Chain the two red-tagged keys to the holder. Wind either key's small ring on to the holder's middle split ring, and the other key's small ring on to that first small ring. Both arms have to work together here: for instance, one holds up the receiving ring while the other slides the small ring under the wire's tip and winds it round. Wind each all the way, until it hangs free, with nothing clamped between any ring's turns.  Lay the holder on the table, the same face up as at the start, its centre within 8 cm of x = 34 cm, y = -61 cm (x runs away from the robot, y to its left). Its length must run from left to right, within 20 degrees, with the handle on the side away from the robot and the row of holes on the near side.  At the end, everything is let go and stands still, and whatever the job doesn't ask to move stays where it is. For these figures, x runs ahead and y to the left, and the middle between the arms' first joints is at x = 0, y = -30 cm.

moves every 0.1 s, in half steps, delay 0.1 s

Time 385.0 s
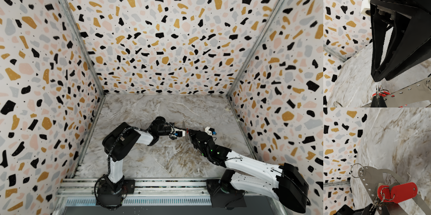C549 R550678360475543587533588466013 L544680362597517516501565424002

R510502498497506500500
R510502498
R506502500
hold
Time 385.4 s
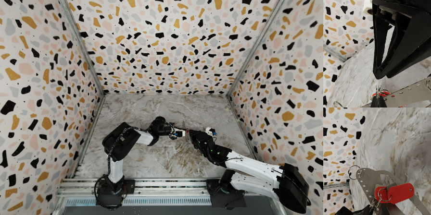C549 R551679360477544587532588465013 L544680362597517516501565424002

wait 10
R497496500
R499496501
R499496501
R499496501
R499496501
R499496501
hold
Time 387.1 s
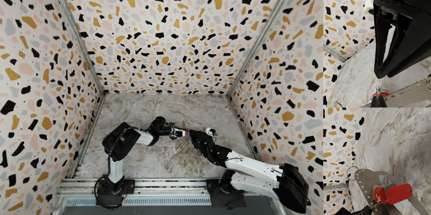C549 R551679360477544587532588464013 L544680362597517515501565424002

hold
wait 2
R501500501499496513500
R504502501497492524500
R503504500495490536500
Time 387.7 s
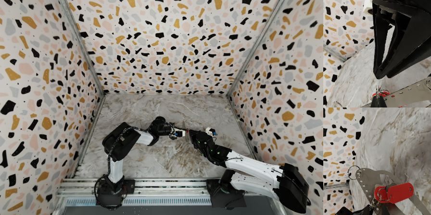C549 R551679360476544587531588464013 L544680362597517515501565424002

R503510497494488543500
R494514495491484546500
R488514495493482547500
R486508495495480551500
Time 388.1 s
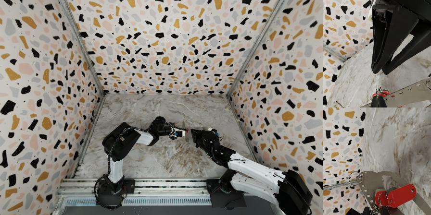C549 R554680362467541585516591462013 L544680362597517515501565424002

R481504494496480553500
R481500494496480553500
R478496494499480552500
R480496493500482540500
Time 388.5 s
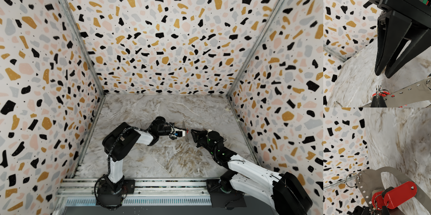C549 R554682362453535581495591458013 L544680362597517515501565424002

R481492491502486528500
R484486491504490517500
R491490492504494511500
R495498493502496507500
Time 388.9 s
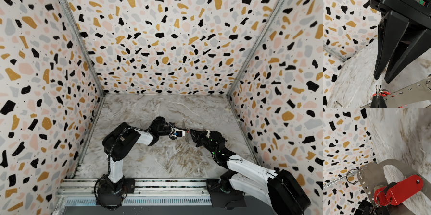C549 R552681362447531579489590457013 L544680362597517515501565424002

R498500493502496507500
R500502494502496504500
R501502496
hold
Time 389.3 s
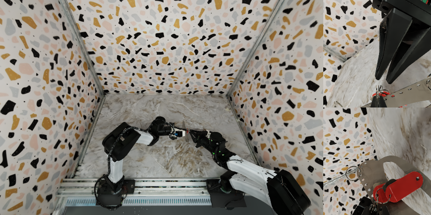C549 R551681361445529578487590457013 L544680362597517515501565424002

hold
hold
hold
hold
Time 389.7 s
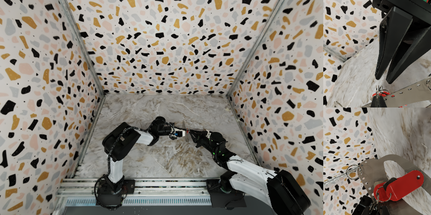C549 R551681361444529578487590458013 L544680362597517515501565424002

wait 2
R501506501
R502510504
R499510507
R496510510
R496506507
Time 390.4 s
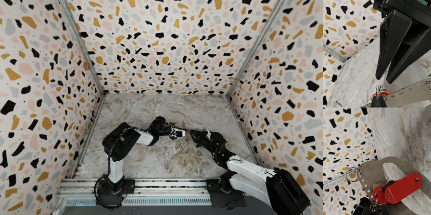C549 R552682362445529578487590458013 L544680362597517515501565424002

R496500504
R496498502
R496498502
hold
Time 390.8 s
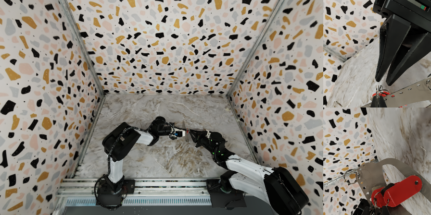C549 R552682362445529578487590458013 L544680362597517515501565424002

hold
hold
hold
hold
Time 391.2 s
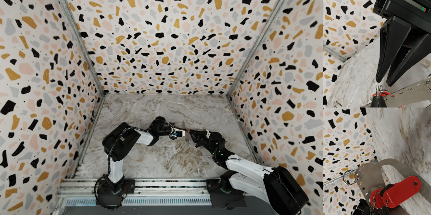C549 R552683362445529578487589457013 L544680362597517515501565424002

R499496501
hold
hold
R500496503
R500496503
R499496501
R497496500
R499496501
R500496503
R500496503
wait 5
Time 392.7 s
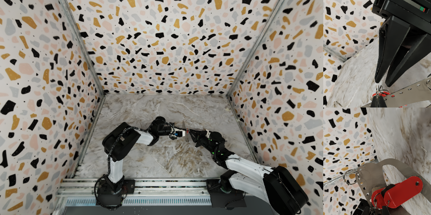C549 R551682363444529578487590458013 L544680362597517515501565424002

R499500501
R496500502
R496500504
R495500506
R498498506
hold
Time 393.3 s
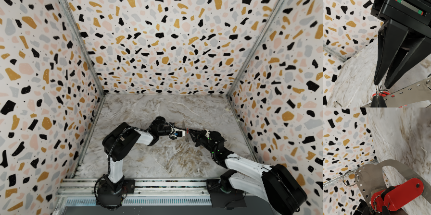C549 R551683364444529578487590457013 L544680362597517515501565424002

hold
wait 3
R499500499
R497500497
hold
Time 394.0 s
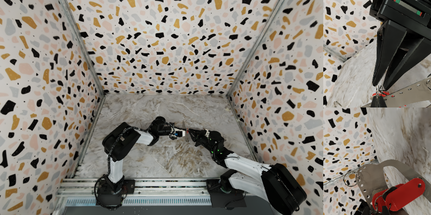C549 R550682364444529578488590458013 L544680362597517515501565424002

hold
hold
hold
R503500500499502501487
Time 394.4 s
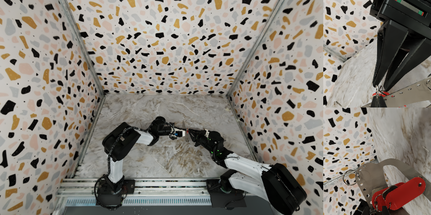C549 R550682364445529578488590458013 L544680362597517515501565424002

R501500499499502501487
hold
hold
hold
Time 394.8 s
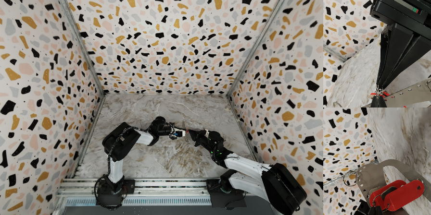C549 R550682364445529578487590458002 L544680362597517516501565424002

hold
hold
hold
hold
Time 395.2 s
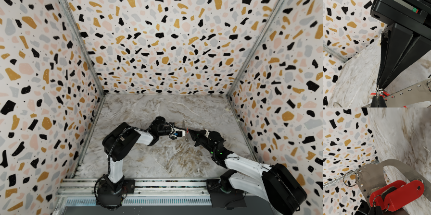C549 R550682364445529579487590458002 L544680362597516515501565424002

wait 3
R501500499506496490499
R503498497512492481499 L500502500499504501499
R503496497517488472499
R503496497518484468499 L500502500499506501499
R500494497515480465499 L500502500500508500499
R500492500512478465499 L500502503500508500499
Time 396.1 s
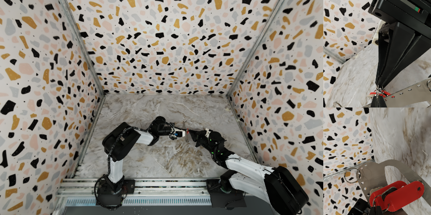C549 R551682362444530577500593464002 L544680361598517513499564424002

R500492500508476464499 L500500506501508499499
R499496499504474466499 L499504504501508501499
R498502496498472466499 L499510504500508503499
R498506493494472468499 L500514503500508503499
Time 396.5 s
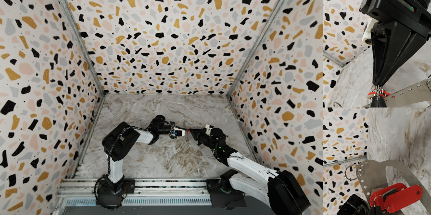C549 R551679363442534574514594468002 L544678362598516510498565424002

R497508492494478476499 L500516503499508501499
R497512492495484485499 L499518501
R498516490495488490499 L499520501
R497508495497490495499 L497512503
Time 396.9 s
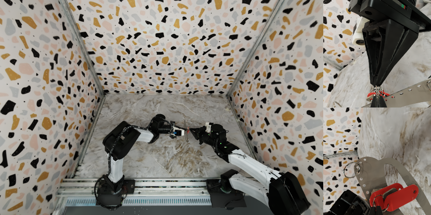C549 R551679363441541569526591468002 L544679361599515506494565424002

R497502497498492496499 L498506506
R497500500500494497499 L498504509
L498504509
L498504509
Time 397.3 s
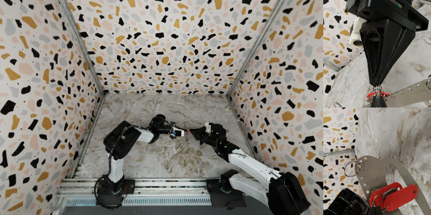C549 R551680363440543567528590468002 L544680361599516504493565424002

L499502507
L499500507
L499500504
L499500504
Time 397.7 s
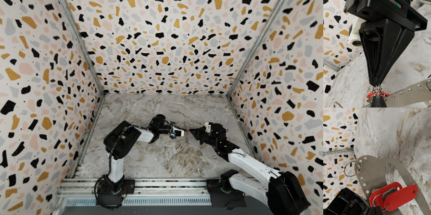C549 R551680363439543567529590468002 L544680361599516504493565424002

L499502504
L499502504
L499500504
L499502504
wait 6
R500500500
R500502503
R503502503
R504502504
R504500504
R504500504
R504500504
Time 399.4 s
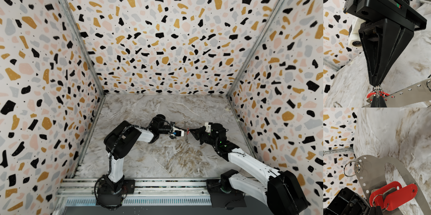C549 R551680363439544566529590467002 L544680361599516504493564424002

R504500504
R504500504
R504500504
R503500503
R503500503
R503500503
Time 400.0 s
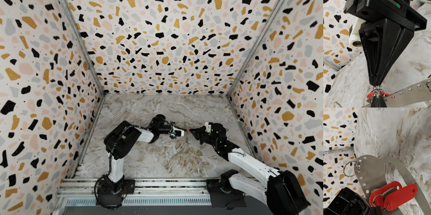C549 R551680363438543566528590468002 L544680362599516505494565424002

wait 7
R496502502
R489502504
R490502502
R495502503
R496500499 L501498493
R496500499 L501498493
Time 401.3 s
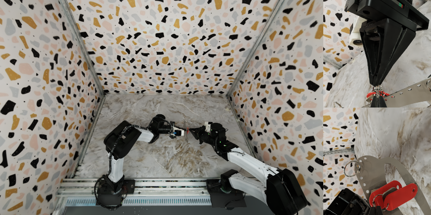C549 R551680364439543567529590468002 L544680362598516507494565424002

R496500499 L501498493
R496500499 L501498493
L501498493
L501498493
L501498493
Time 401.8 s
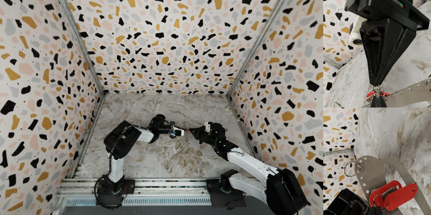C549 R551681364440543567529590468002 L544680362598516507494565424002

L501498493
L501496493
L502496494
L501496496
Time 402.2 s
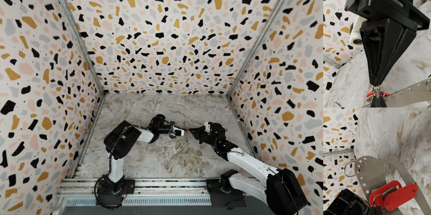C549 R551681364440543567529590468002 L544680362598517507494564424002

L501496496
L501496496
L501496496
L501498496
L501496496
L500498497
L500498497
L500498497
hold
hold
L500498497
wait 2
R497502500
R496502502
R493504502
R492502503
R493502502 L503496497
